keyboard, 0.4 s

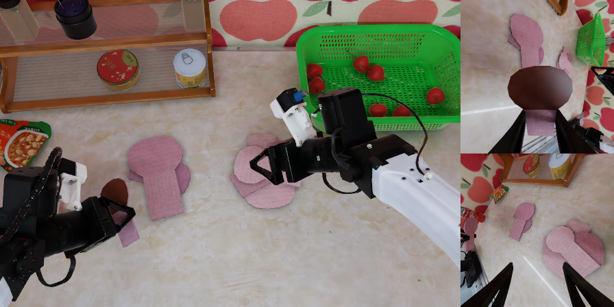R 72 702 370, -66 69 31, 72 44 54, 75. L -193 709 258, 50 73 46, 75 -63 19, 41. Camera 848, 0 88 48, 100 0 0

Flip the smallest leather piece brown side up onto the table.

R> d17 f34 w35 k1 q28 l31 L> a48 f55 s14 k17 e15 j25 x10
